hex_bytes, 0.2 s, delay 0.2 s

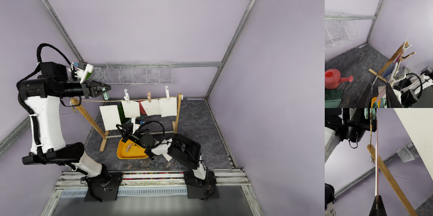R -250 487 269, -81 -46 36, 5 56 83, 1. L -268 304 378, 89 23 38, 45 -41 -80, 19. Camera 792, 0 77 64, 100 0 0

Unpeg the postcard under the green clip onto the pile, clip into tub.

800800800800800800FFF7FE7F47FF8197FE804EE7
